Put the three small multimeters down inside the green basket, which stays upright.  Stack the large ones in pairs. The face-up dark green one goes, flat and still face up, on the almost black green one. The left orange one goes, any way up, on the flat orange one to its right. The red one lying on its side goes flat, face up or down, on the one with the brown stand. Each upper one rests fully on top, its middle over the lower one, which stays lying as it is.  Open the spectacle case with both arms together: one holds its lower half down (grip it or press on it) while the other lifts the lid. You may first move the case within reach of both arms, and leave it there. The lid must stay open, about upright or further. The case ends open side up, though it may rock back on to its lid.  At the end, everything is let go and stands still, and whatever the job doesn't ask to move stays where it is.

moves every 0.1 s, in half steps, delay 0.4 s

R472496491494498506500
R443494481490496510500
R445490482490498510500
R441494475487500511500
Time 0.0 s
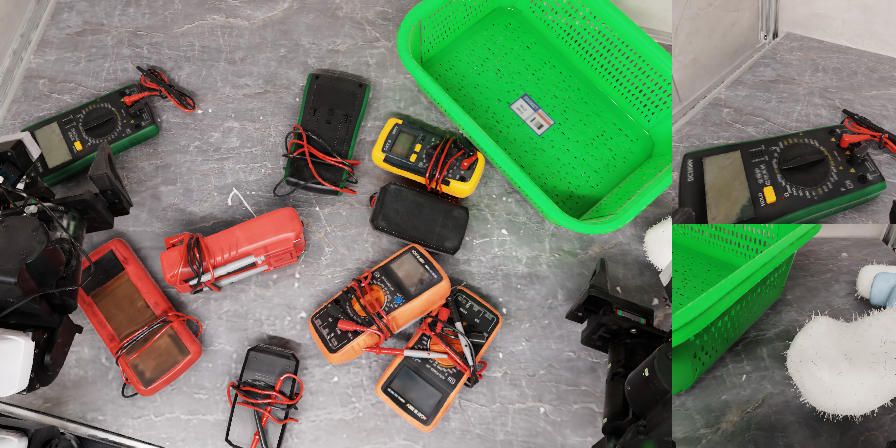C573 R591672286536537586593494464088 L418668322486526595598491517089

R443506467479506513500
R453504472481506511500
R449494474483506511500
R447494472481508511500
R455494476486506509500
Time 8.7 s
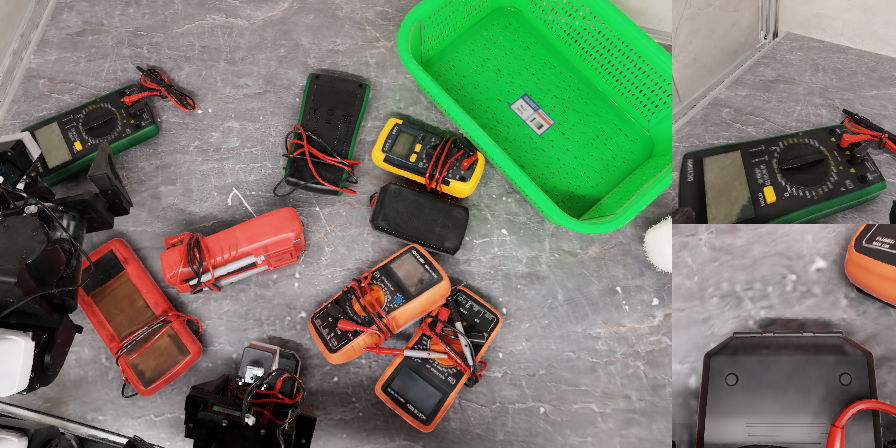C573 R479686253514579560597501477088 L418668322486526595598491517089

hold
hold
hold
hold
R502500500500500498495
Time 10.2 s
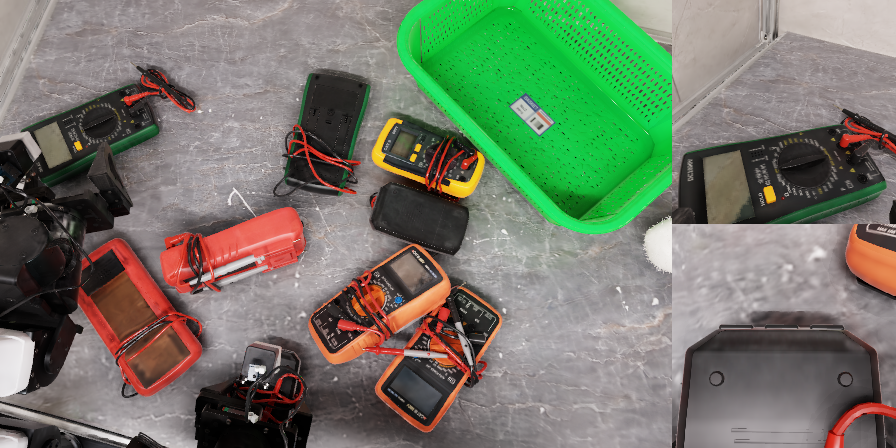C573 R480688253514580559598499478073 L418668322486526595598491517089

R500498502502500500495
R500498502502502500495
R500498502502502500506
hold
R500488502
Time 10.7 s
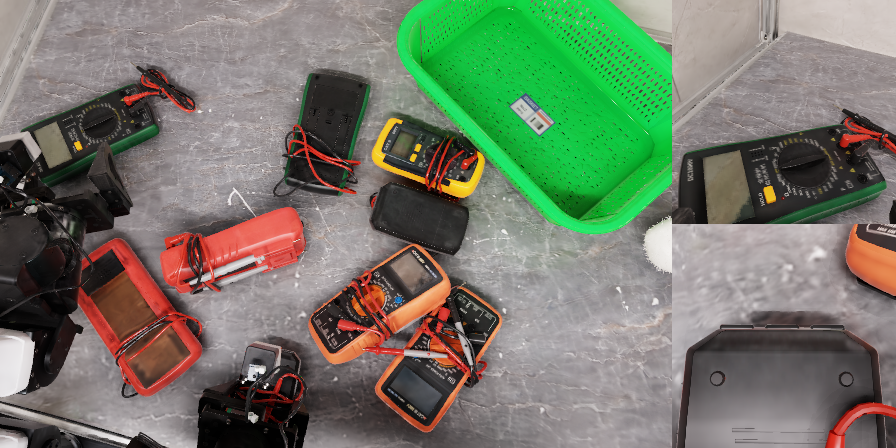C573 R480688253514580559598499478067 L418668322486526595598491517089

R500480502
R500460502
R500442502
R496422504
R492406506504500506500
R490416506504500508500
R492430506504500508500
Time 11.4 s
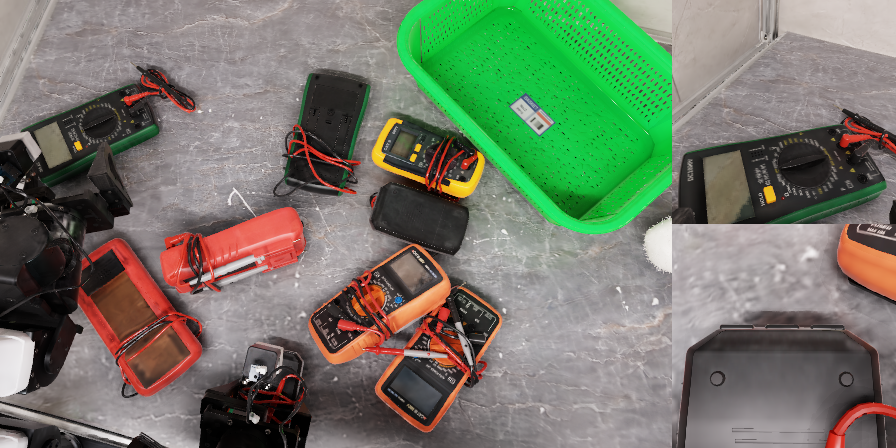C573 R481687253516580558597497477067 L418668322486526595598491517089

R494448504504500508500
R494460504504500506500
R492460504504500508500
R490460504504500510500
R490462506504500510500
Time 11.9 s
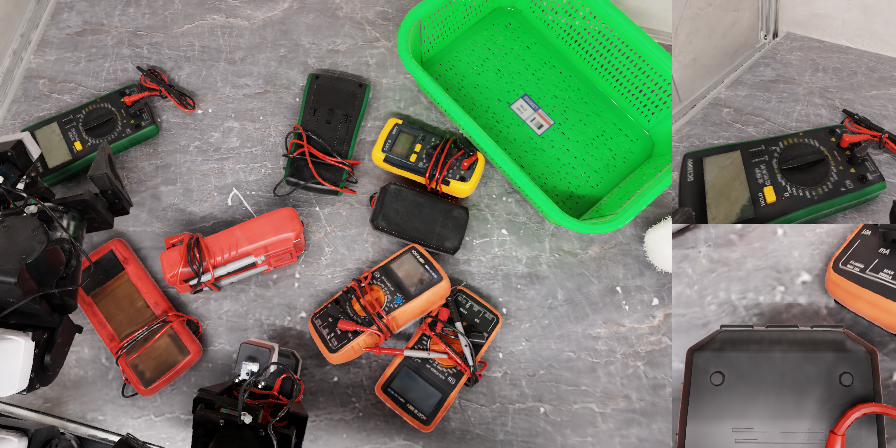C573 R481680253517580558597495477067 L418668322486526595598491517089

R490470504504500508500
R494486502
hold
R502506500
R502506500
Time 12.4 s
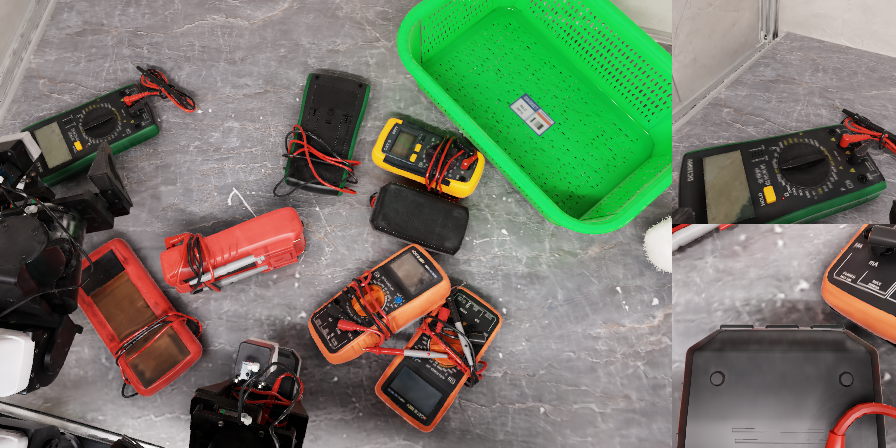C573 R480676253515580558597498477067 L418668322486526595598491517089

R502506500
R502506500
R502506500
R502506500
R502506500
R502506500
R502506500
R515486521490492498500
R526466543480486497500
R537450562474480499500
R539434568470476503500
R529434561474472505500
R524446557480468507500
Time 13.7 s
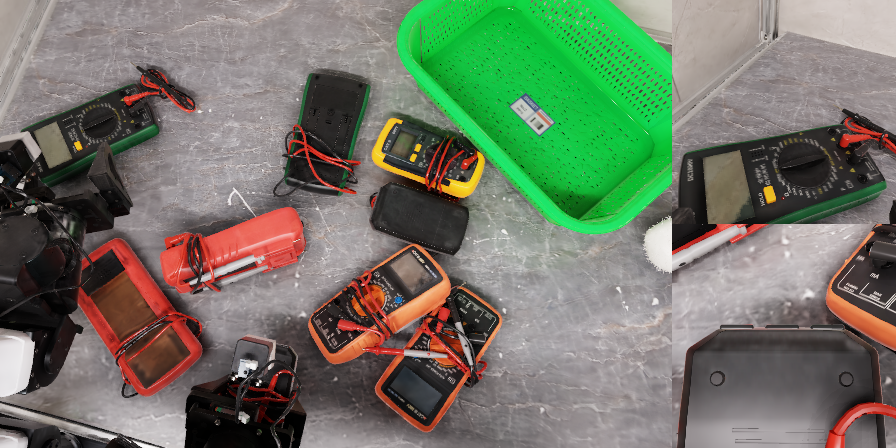C573 R481674255515580558598498478067 L418668322486526595598491517089

R513468533484472505500
R514478537490472508500
R518482545494472510500
R510482538495476512500
R516480551499476514500
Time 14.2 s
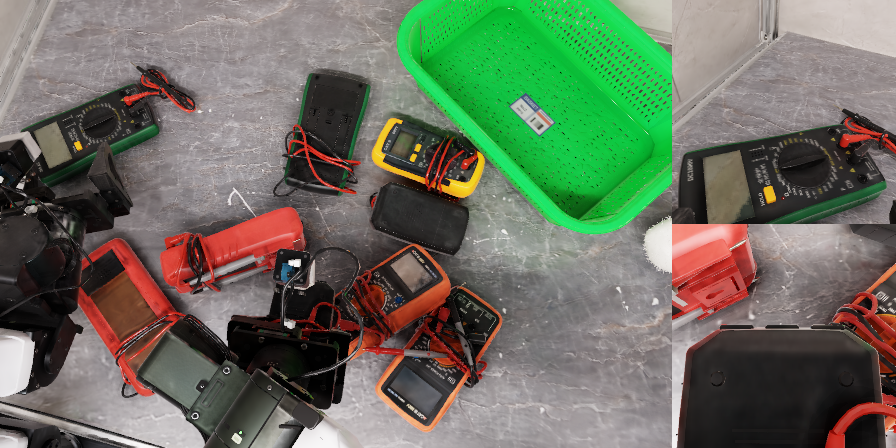C573 R492666270514586549599493485067 L418668322486526595598491517089

R516480557501474514500
R506482544501476514500
R510480554503476516500
R511478561505474516500
R504478548505476516500
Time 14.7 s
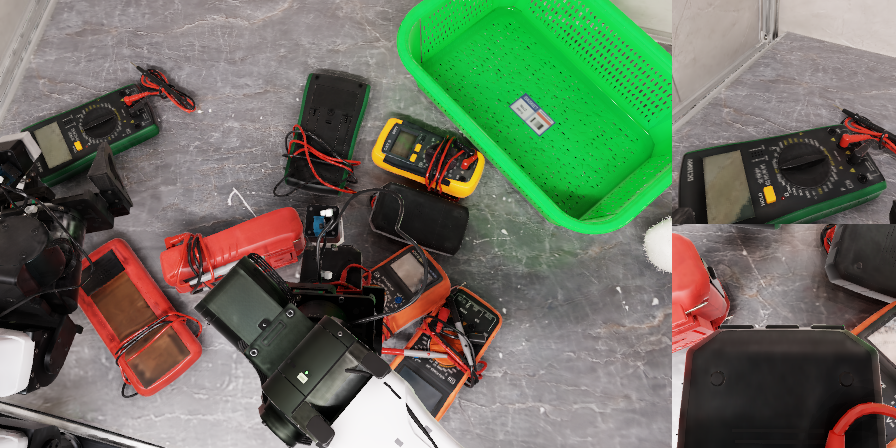C573 R500664279510587548599491495067 L418668322486526595598491517089

R509474558505476516500
R509472562507474518500
R500472552507474518500
R505470562509474518500
R505470568509472518500
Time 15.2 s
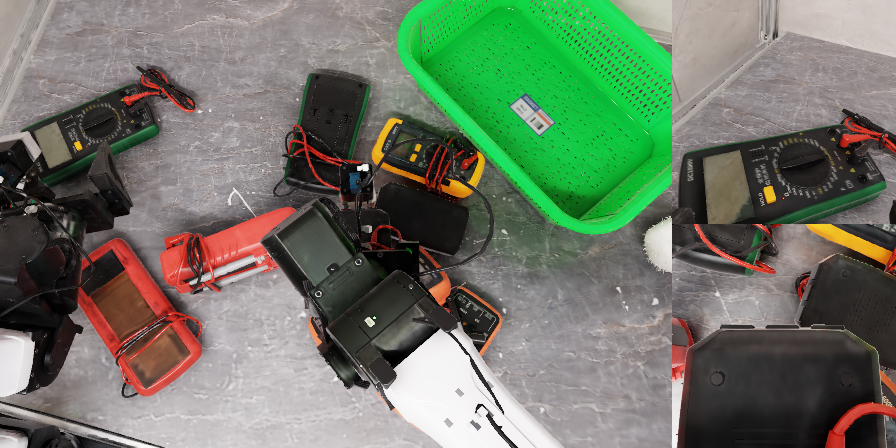C573 R509664290506587548600492502067 L418668322486526595598491517089

R495470560509474518500
R501468570511474519500
R501470578511472519500
R491476568509474518500
R499482576509474516500
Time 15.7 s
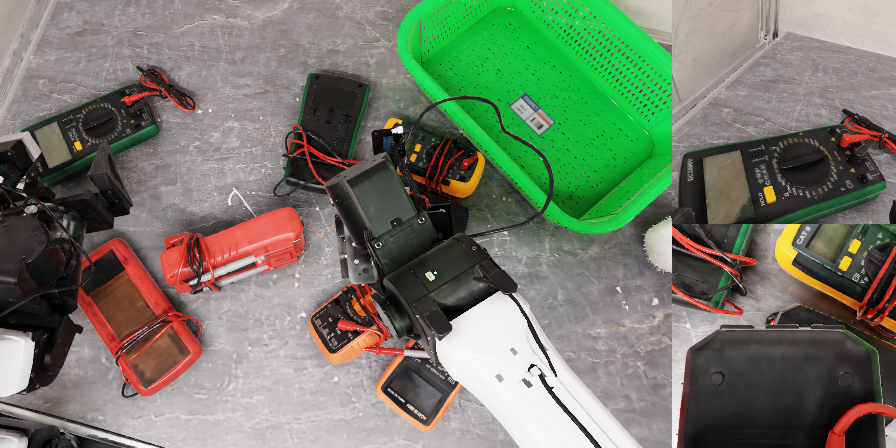C573 R517664299501588548599494510067 L418668322486526595598491517089

R503486578509472516500
R495486568509474516500
R503482574511474517500
R505480578511470517500
R495478570511472517500
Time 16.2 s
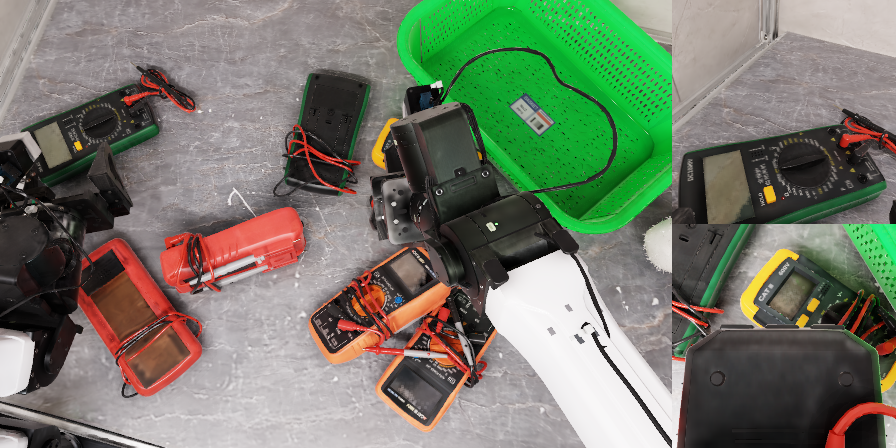C573 R524661310495586550598496517067 L418668322486526595598491517089

R503482572511472517500
R507484572509470514500
R497484564509472514500
R505484568509472514500
R509486566507470516500
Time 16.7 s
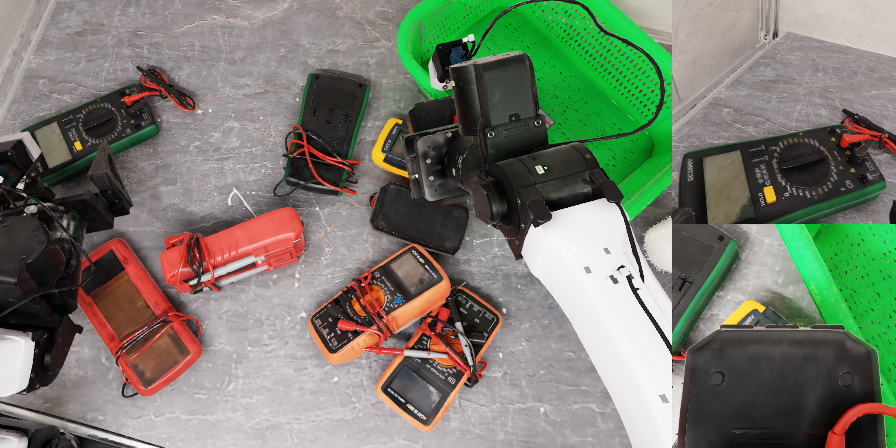C573 R532660322489585552597498524067 L418668322486526595598491517089

R499486560507472516500
R507492564507472516500
R509496564507470514500
R498496556509472514500
R502510556509470514500
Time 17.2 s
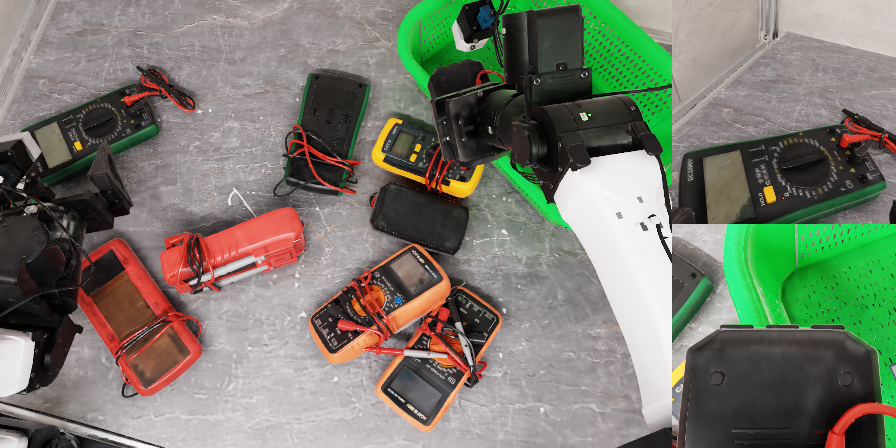C573 R539658334483583553595498532067 L418668322486526595598491517089

R501524558509466512500
R492518556511468515500
R492536552513468513500
R488550544513466513500
R480534543515468513500
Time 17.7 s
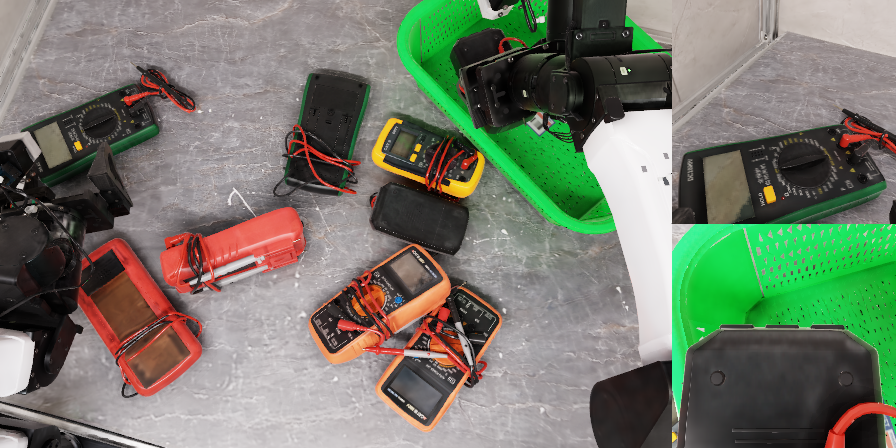C573 R546659345478582553592499540067 L418668322486526595598491517089

R478540549519468513500
R478540551524470511500
R476530547524472511500
R478528547523472513500
R478524545523474513500
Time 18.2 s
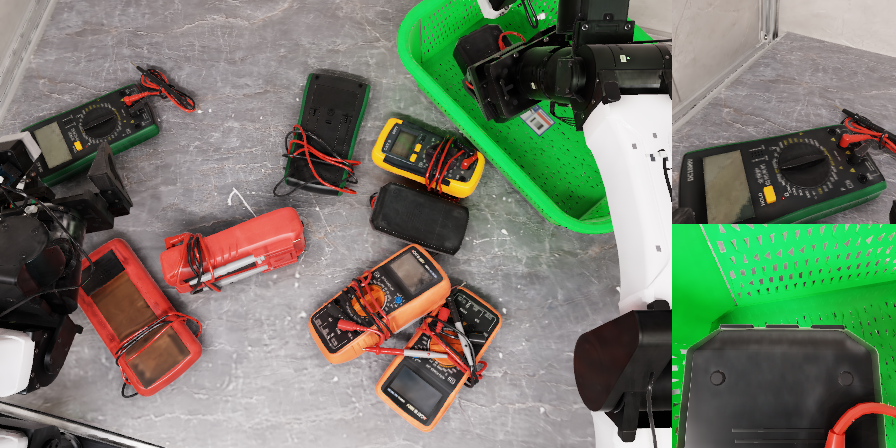C573 R550670352473581551587498549067 L418668322486526595598491517089

R480516543523476513500
R480512537521478513500
R477504531519480513500
R475500527517482515500
R475498521515484515500
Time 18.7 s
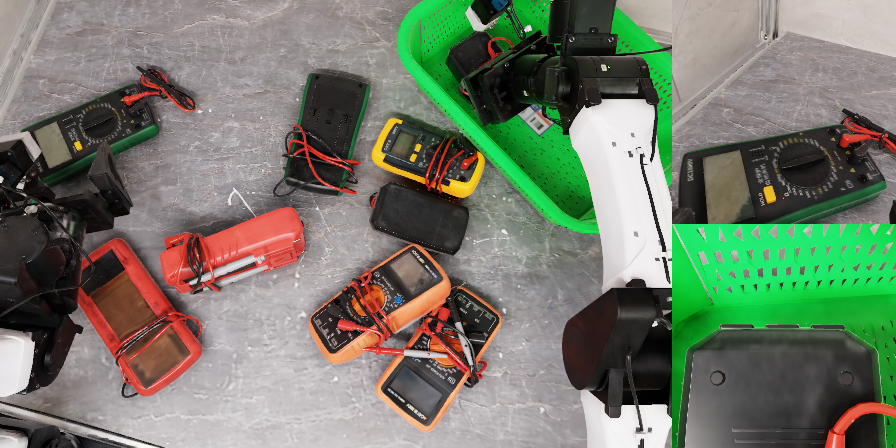C573 R550681357469580552582494557067 L418668322486526595598491517089

R475502521515486515500
R477508519513486515500
R477514515511486515500
R477508513511486515500
R477508511509486514500
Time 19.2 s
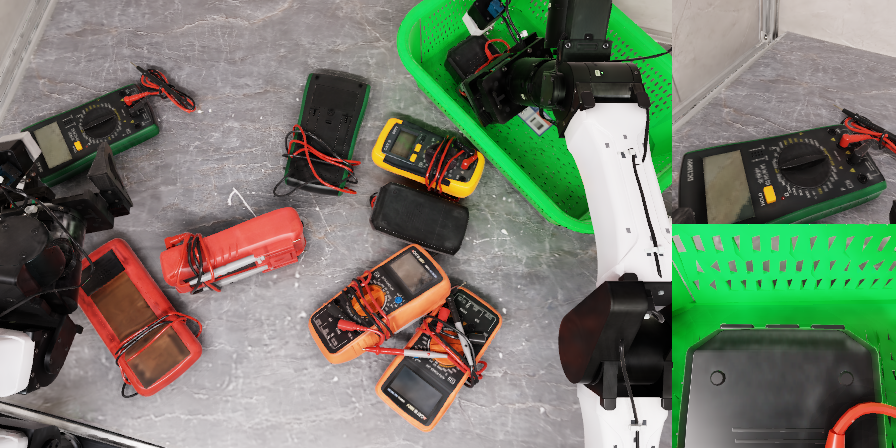C573 R550684360468578554580492559067 L418668322486526595598491517089

R478508507507488514500
R480508503505488512500
R480508503505488512500
R482508499504488510500
R482508497502490510500
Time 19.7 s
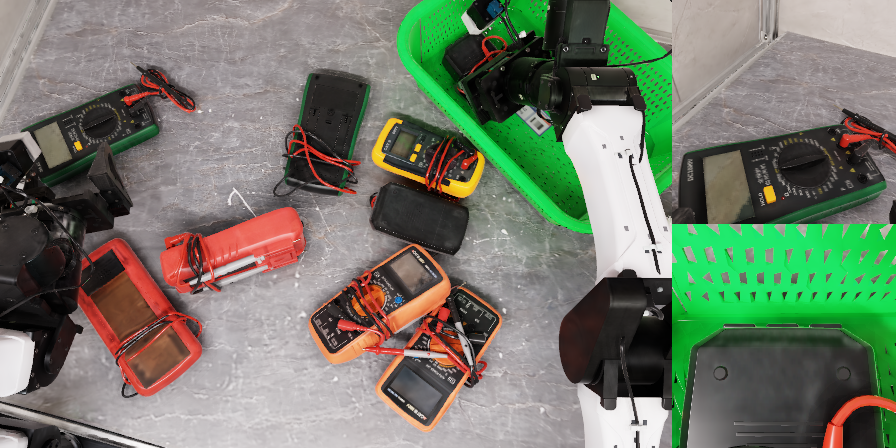C573 R550685361467576556580491560067 L418668322486526595598491517089

R484508495500492508500
R486508495498494506500
R492508494
R494508496
R496508496
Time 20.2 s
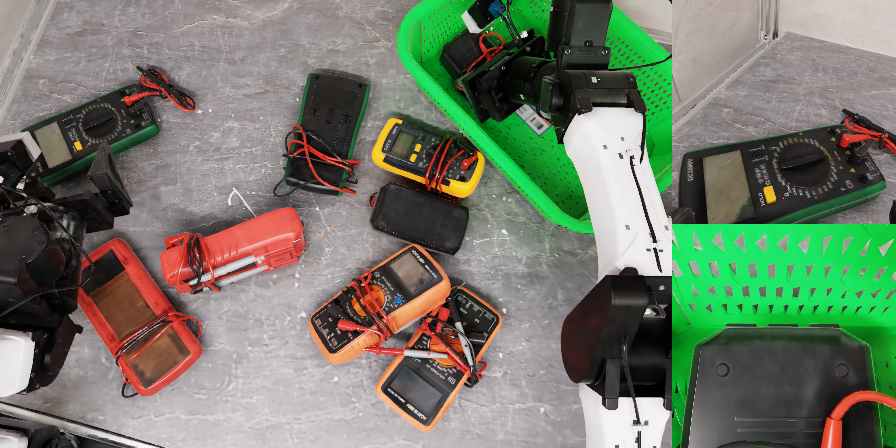C573 R549685362462573558578492561067 L418668322486526595598491517089

R496508496
R498506498
R498506498
R498506500
R500506500
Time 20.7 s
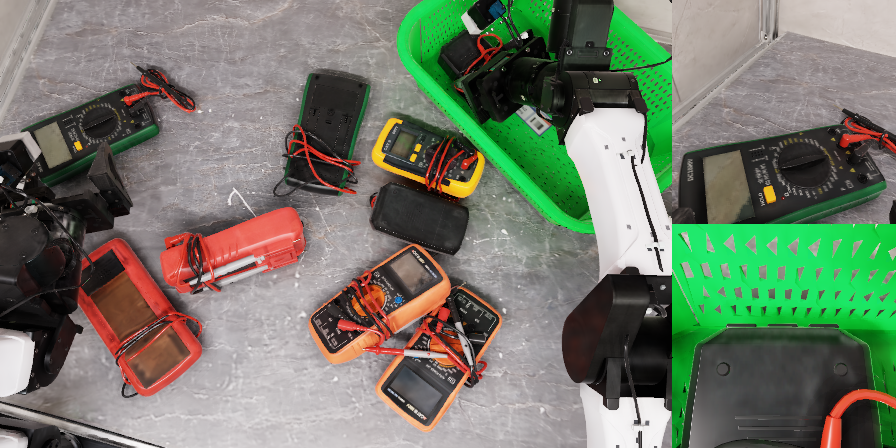C573 R548685362460572557577493563067 L418668322486526595598491517089

R500506500
R500506500
R500506500
R500506500
R500506500
R500504500
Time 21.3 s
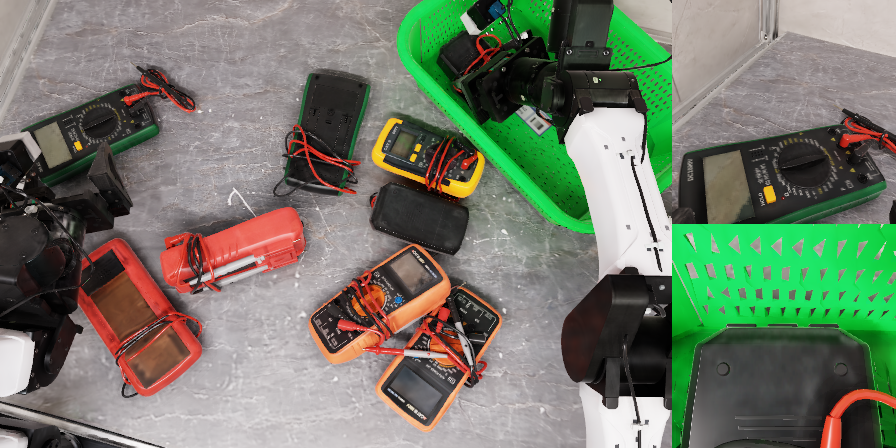C573 R548685362460572556577494563067 L418668322486526595598491517089

R500504500
R500504500500500498514
R502504500500500498514
R502502500500500498509
R500494500
R500496500
R502496500
R502496500
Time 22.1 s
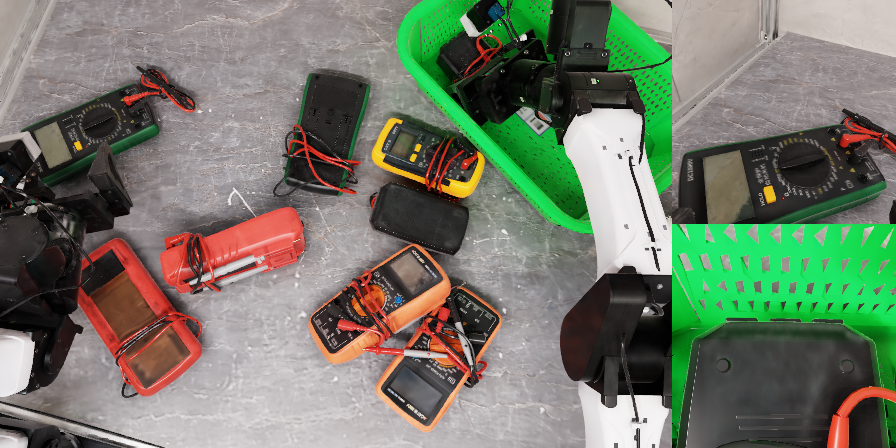C573 R548686362459572556577495563080 L418668322486526595598491517089

R502496500
R500480500
R500466498
R498450498
R498434504506500500500
R496418506512500503500
R496414506514500503500
R496430502512500503500
R496420508514500503500
